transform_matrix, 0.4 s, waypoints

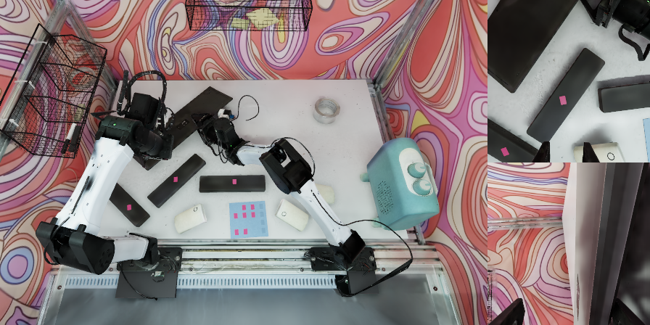R 498 189 53, 65 74 -19, -13 -13 -98, 68. L 275 241 223, 34 -5 -94, -11 -99 2, 24. Camera -142 -2 945, 46 1 -89, 0 -100 -1
right matrix: 0.749 -0.131 0.649 0.498 -0.662 -0.135 0.737 0.189 -0.009 -0.982 -0.188 0.053; gripper: 0.068
left matrix: 0.933 -0.113 0.342 0.275 -0.101 -0.993 -0.054 0.241 0.346 0.016 -0.938 0.223; gripper: 0.024

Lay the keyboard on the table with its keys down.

right matrix: 0.749 -0.153 0.644 0.497 -0.662 -0.158 0.732 0.188 -0.010 -0.976 -0.219 0.046; gripper: 0.070
left matrix: 0.950 -0.052 0.309 0.244 -0.046 -0.999 -0.027 0.210 0.310 0.012 -0.951 0.199
